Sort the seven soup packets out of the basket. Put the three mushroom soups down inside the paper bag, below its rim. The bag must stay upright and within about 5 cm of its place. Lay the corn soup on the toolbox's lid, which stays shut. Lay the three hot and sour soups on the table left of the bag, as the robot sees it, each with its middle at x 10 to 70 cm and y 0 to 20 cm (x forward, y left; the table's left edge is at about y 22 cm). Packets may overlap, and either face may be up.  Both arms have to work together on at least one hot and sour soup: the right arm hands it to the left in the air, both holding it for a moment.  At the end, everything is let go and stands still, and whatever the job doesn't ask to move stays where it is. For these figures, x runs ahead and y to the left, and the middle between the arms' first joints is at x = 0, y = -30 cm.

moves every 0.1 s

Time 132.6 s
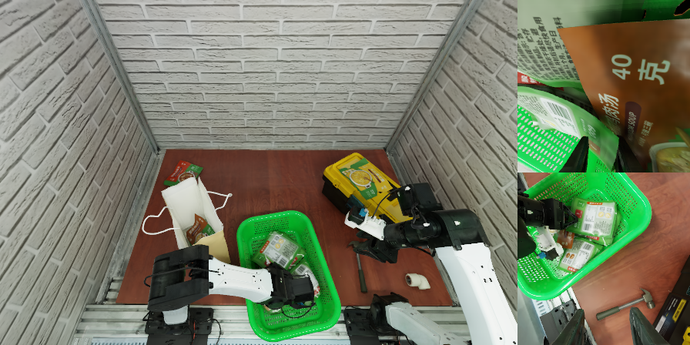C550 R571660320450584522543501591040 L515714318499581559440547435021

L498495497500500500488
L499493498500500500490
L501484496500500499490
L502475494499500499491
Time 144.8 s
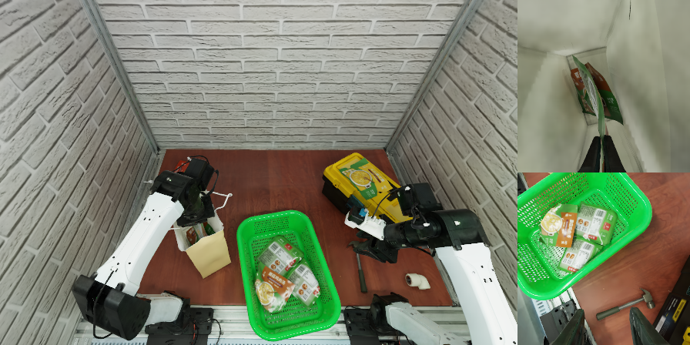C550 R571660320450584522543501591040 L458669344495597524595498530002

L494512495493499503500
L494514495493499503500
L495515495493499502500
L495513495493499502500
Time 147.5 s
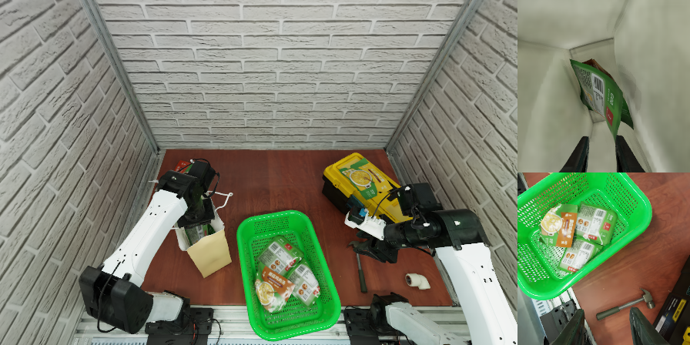C550 R571660320450584522543501591040 L456674343492598516595503530023

L499486500504498499500
L499475499507497499500
L499461498511495497500
L498451497515494496500
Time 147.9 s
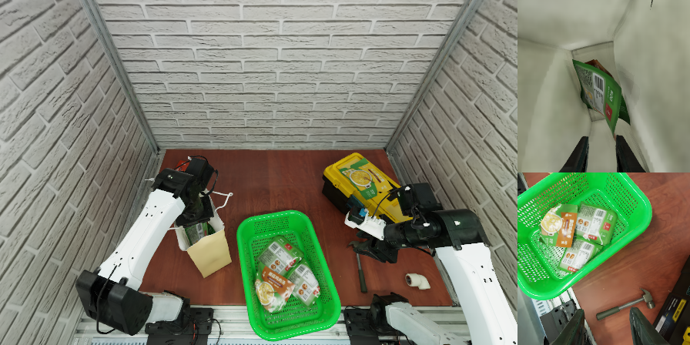C550 R571660320450584522543501591040 L456670343493598519595501533024

L497448494517493495500
L496450492517492494500
L496452491517492493500
L497453492517492492500
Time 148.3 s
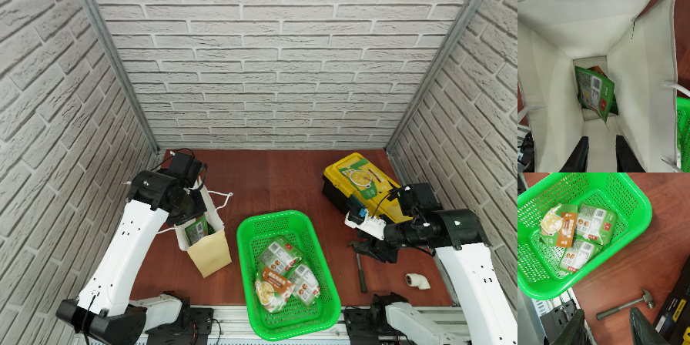C550 R571660320450584522543501591040 L455653340498593536591487540024

L503458489517499493500
L509463486516506495500
L514471482514515497500
L516474481514519498500
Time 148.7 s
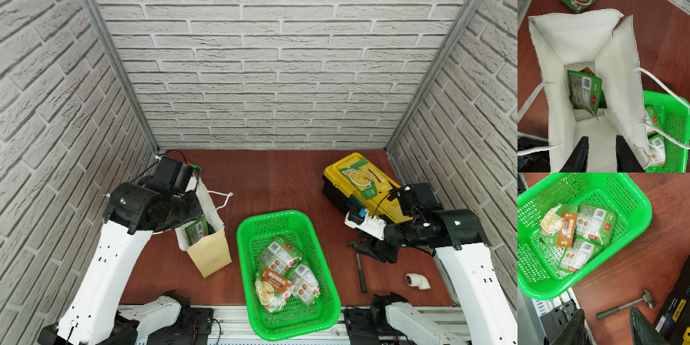C550 R571660320450584522543501591040 L457645336504588547591477534024

L516477480513523499500
L517479479512525500500
L515484480511527501500
L514487480510528501500
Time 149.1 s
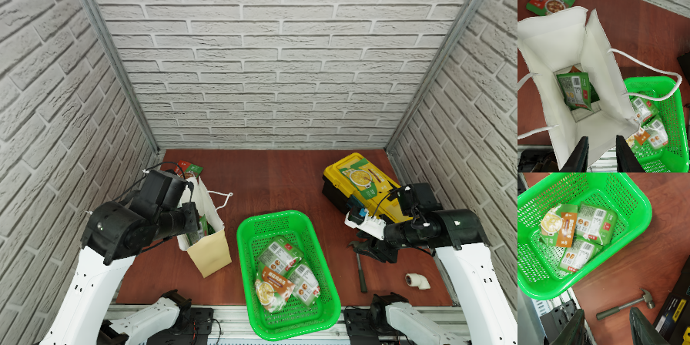C550 R571660320450584522543501591040 L461639328517582555596475508024

L513491479509529501500
L515495478509530502500
L516498478509530502500
L516499478510531502500
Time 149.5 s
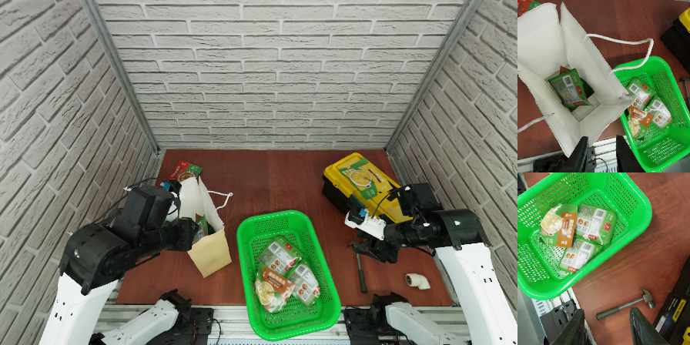C550 R571660320450584522543501591040 L463638320529578555596478482024

L516498478510530501500
L517498479510531501500
L517497478511531501500
L517497478511531501500
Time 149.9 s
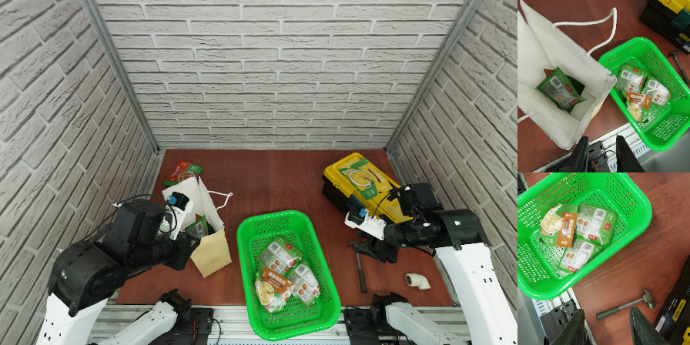C550 R571660320450584522543501591040 L465640313540576551589482457024

L516499478511531501500
L515501480511531501500
L512500486509524500500
L512502489509521500500
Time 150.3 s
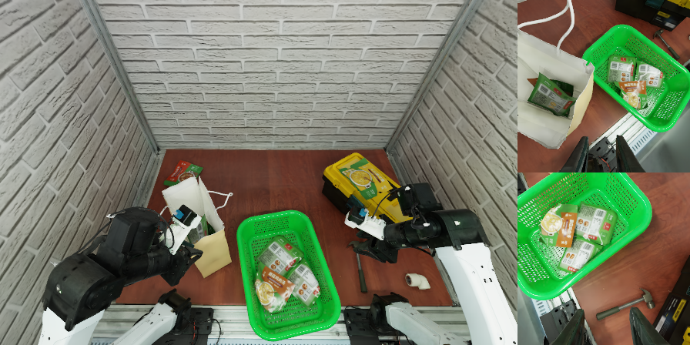C550 R571660320450584522543501591040 L467642308548575546577488438024

L513503489509521500500
L512504490509520500500
L511500494509517499500
L510496497508513497500
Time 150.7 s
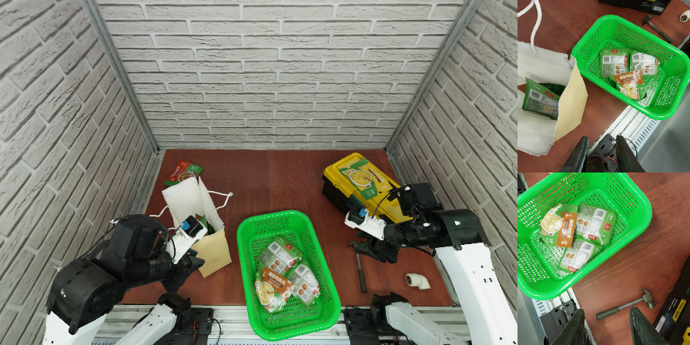C550 R571660320450584522543501591040 L468646305552576540568493427024

L510496498508511497500
L509498498508511497500
L510500497508512498500
L509498499509511497500
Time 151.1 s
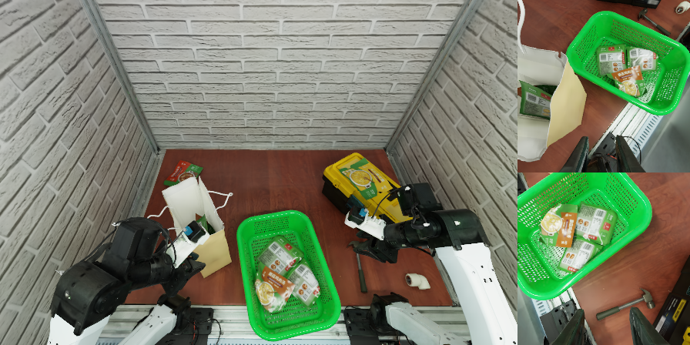C550 R571660320450584522543501591040 L469648303553576538563495423024

L509494501508509497500
L509491502508507496500
L509490503507506496500
L508490503507505495500
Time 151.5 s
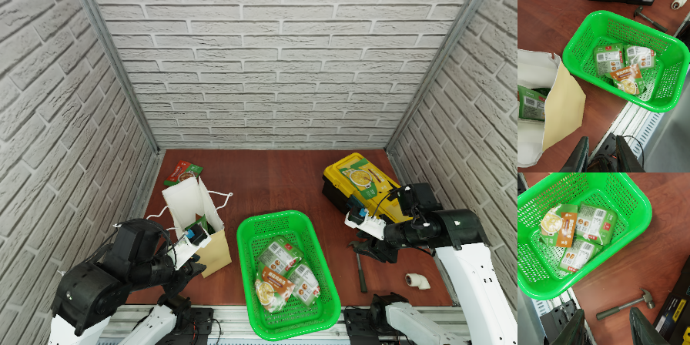C550 R571660320450584522543501591040 L469649303554575537560497420024

L507491504506503496500
L506492502505503496500
L505494502503502497500
L502497501
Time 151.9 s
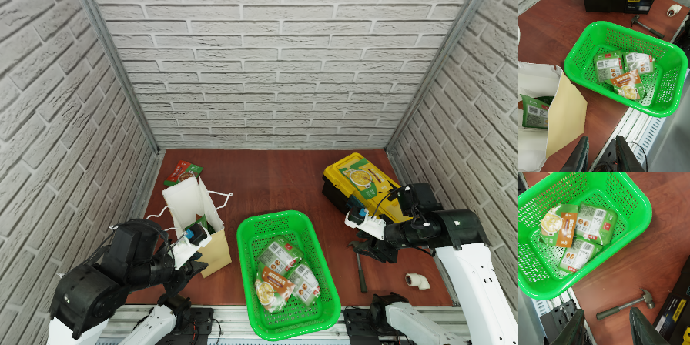C550 R571660320450584522543501591040 L471647304557572539558499418024

hold
hold
hold
hold
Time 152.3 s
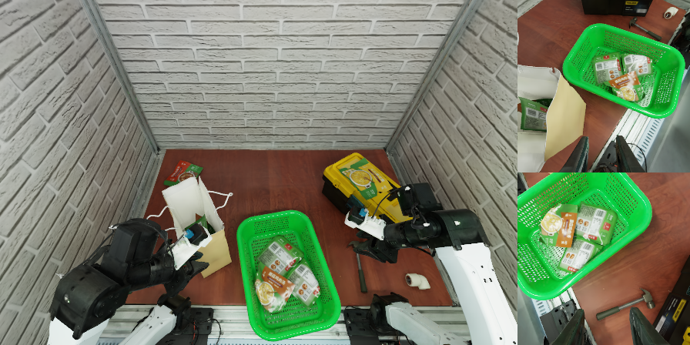C550 R571660320450584522543501591040 L471646304559571539557498418024

hold
R495504501497503499500
R490507501493506498500
R482515502488511497500
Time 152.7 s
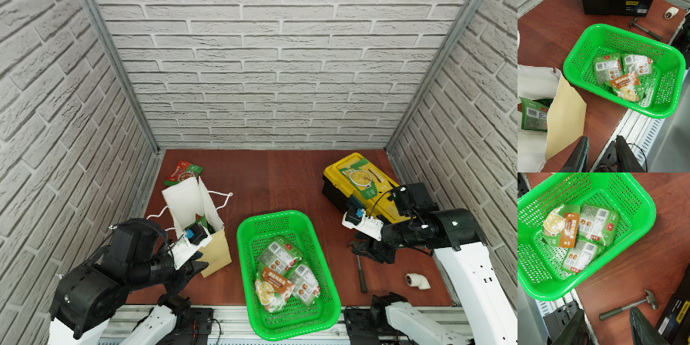C550 R569660319451585520542503591040 L471646304558571539557498418024

R477521505485517495500
R474525507483522493500
R472525510483526492500
R471525512484528492500
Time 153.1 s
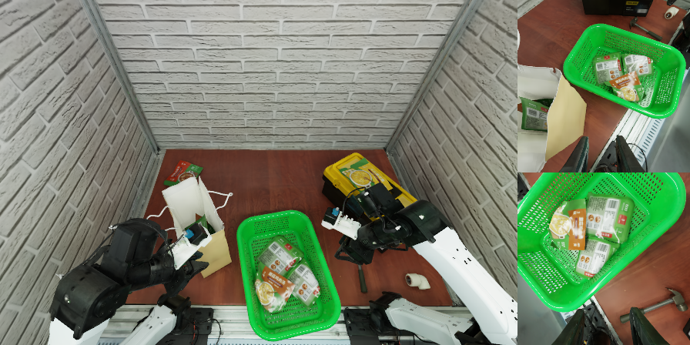C550 R559667318459591507553517583040 L471646304558571539557498418024

R470525512485529492500
R470524510486528492500
R469524509486528491500
R467523509487527491500
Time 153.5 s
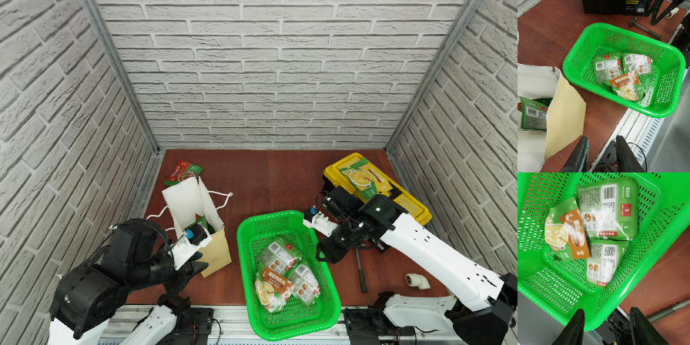C550 R549676318471596498572524565040 L471646304558571539557498418024

R465521509488527492500
R463517509490526493500
R462517508490526493500
R461518506490526493500
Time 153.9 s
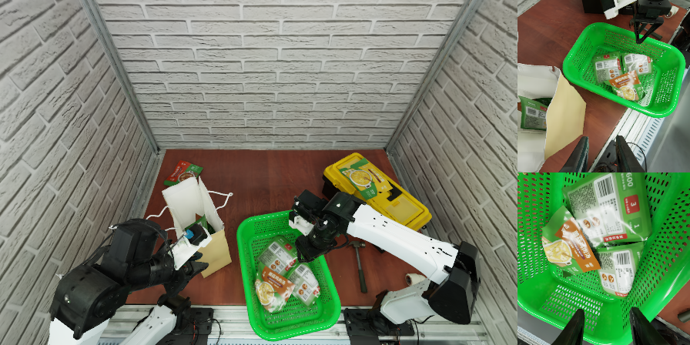C550 R538684318479597489587523544040 L471646303558571539557498418024

R461519505489526493500
R461520503489525493500
R460520502488525493500
R460521501487524493500
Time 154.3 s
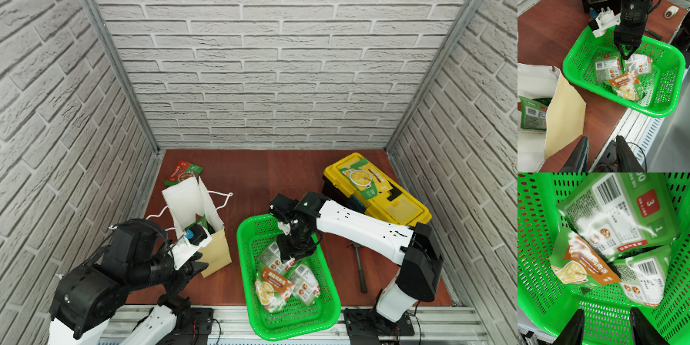C550 R526691319485597481596519521040 L471646303558571539557498418024

R462520501488523493500
R472514500491518495500
R477511500492515495500
R480509499493513496500
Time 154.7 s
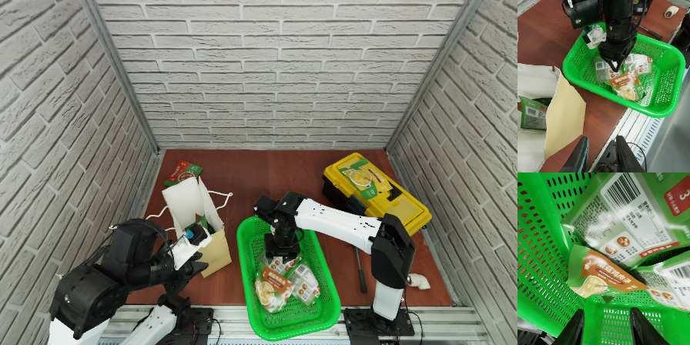C550 R517697319486595474599515502040 L471646303558571539557498418024

R480510500493512495500
R484511498493510495500
R488509498494508496500
R490507498495506496500
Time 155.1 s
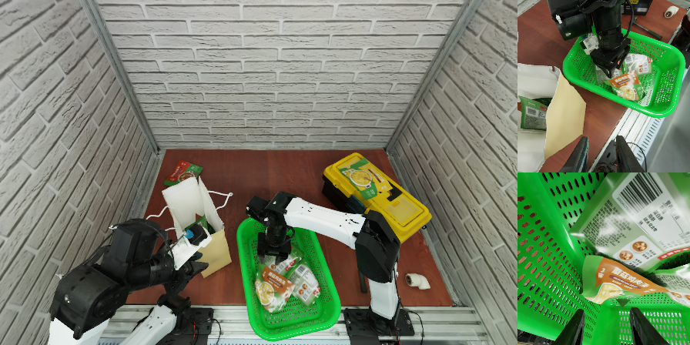C550 R512700320486594469599512492040 L471646303558571539557498418024

R491506498496505497500
R491506498496505496500
R493507497496505496500
R493507497496505496500
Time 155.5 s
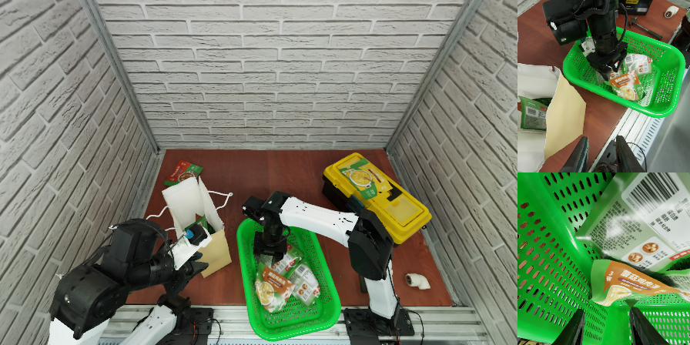C550 R509701320485593467598511486040 L471646303558571539557498418024

R495506497497504496500
R497504497498502497500
R498503497499501497500
R500503497499500497500
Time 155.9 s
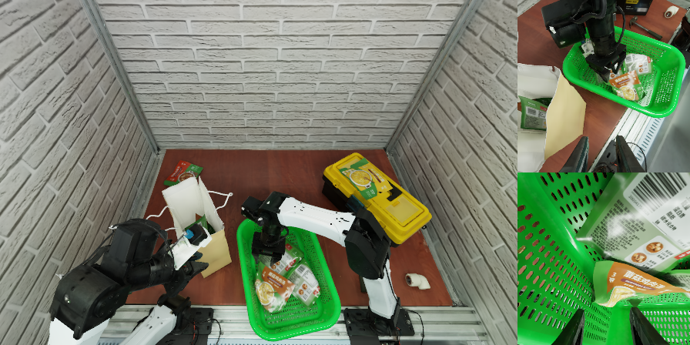C550 R508702320485593466598510484040 L471646303558571539557498418024

R500503498
R500503498
R501503498
R502502498
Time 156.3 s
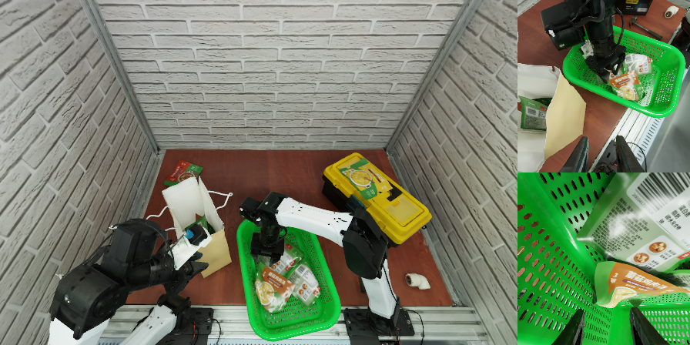C550 R508702320486593466598509484040 L471646303558571539557498418024

R502500499
hold
hold
hold
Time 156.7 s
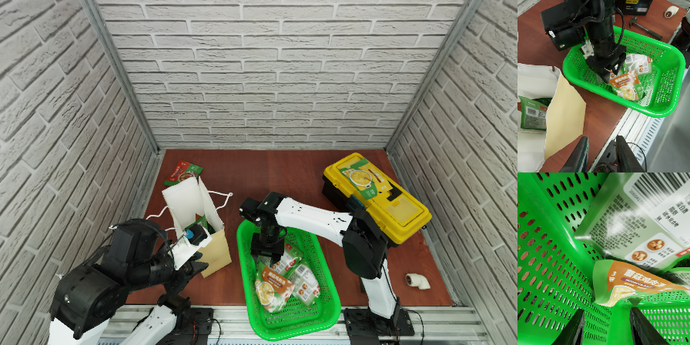C550 R508702319487593465598508484040 L471646303558571539557498418024

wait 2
R496509496
R493516494
R493517493
R495520493
R497519495
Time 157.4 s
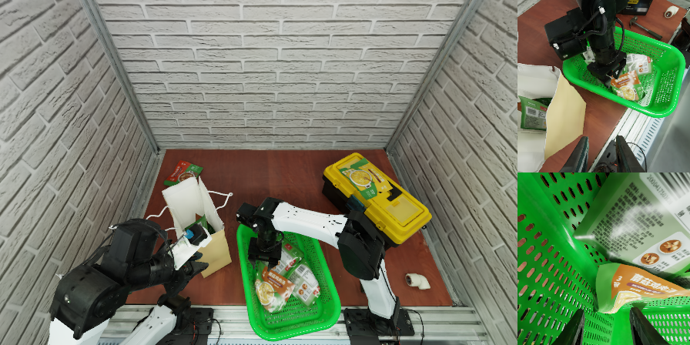C550 R506705317488593465599507485040 L471646303558571539557498418024

R497518496
R498515497
R499514497500501501495
R500513497500501501495
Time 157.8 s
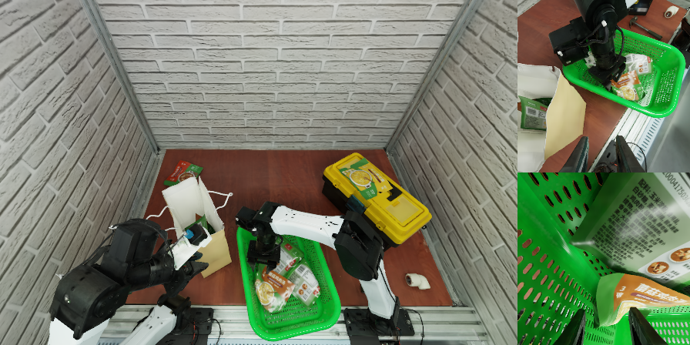C550 R505709316487593465598507484039 L471646303558571539557498418024

R500514496
R500513496
R500511496
R500509497
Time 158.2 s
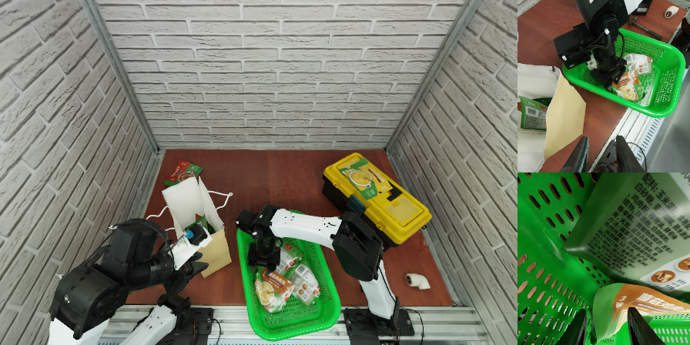C550 R505712315487593465598507484036 L471646303558571539557498418024

R501507499
R501505499
R502505499
R502505499
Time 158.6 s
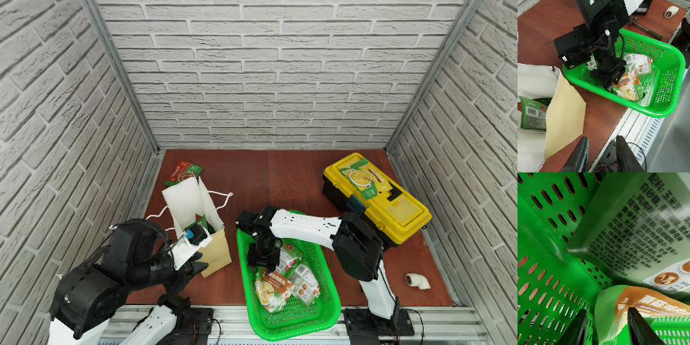C550 R505712315487593466598508484036 L471646303558571539557498418024

R502505499
R502504499
R501502499
hold
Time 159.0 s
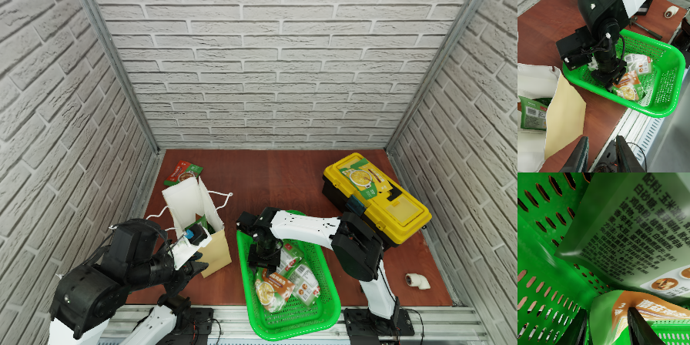C550 R506713315487593465598507484036 L471646303558571539557498418024

hold
hold
hold
R499498500500500500494
R498497500500500500494
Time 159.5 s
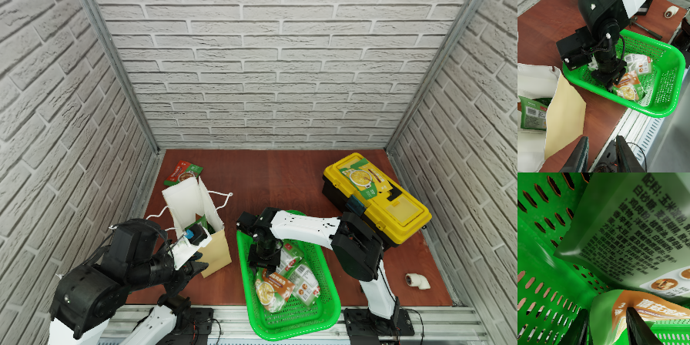C550 R506714315487593465598507483032 L471646303558571539557498418024

R498496500500500500488
R498496500500500500488
R498494501500500500488
R498492500500499500493
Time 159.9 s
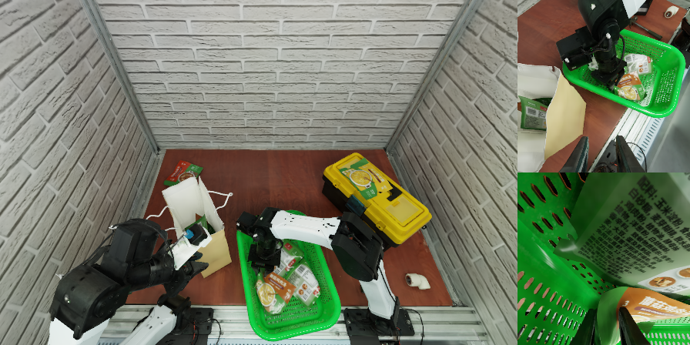C550 R506713314488593465598507482020 L471646303558571539557498418024

R499483502500499501489
R500475504501499501490
R505463506501499502491
R509453509503498502492
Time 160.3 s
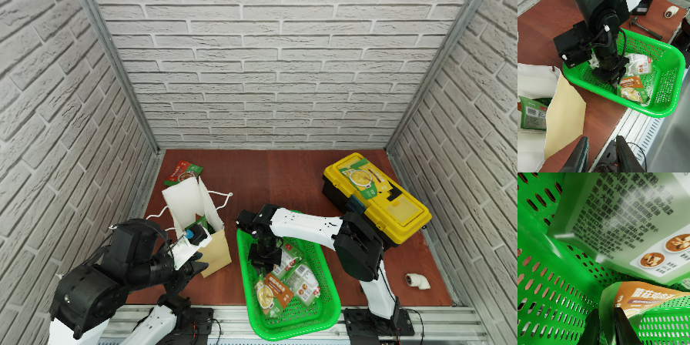C550 R507708313490592462598503482010 L471646303558571539557498418024

R508439509505499505494
R506428509506500508495
R504423506507501510495
R506421502506501509500
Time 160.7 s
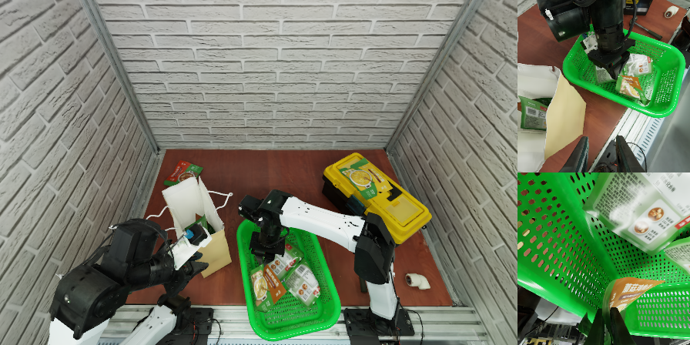C550 R506690316482593467597512481004 L471646303558571539557498418024

R507431500504501507500
R508443499503502505504
R510464498
R510478498
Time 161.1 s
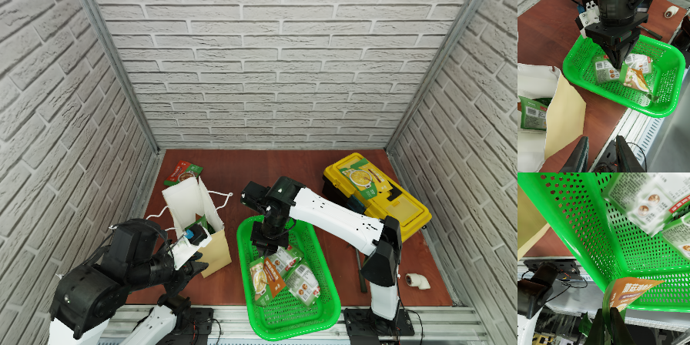C550 R507676316478593470597517481004 L471646303558571539557498418024

R508484499
R505485501
R503485502502501502500
R502486502502501503500
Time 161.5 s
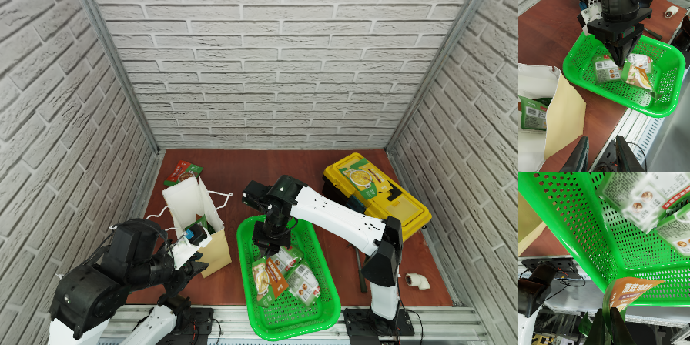C550 R508675316478593470597516481004 L471646303558571539557498418024

R501489501
R501495501
hold
R499502501
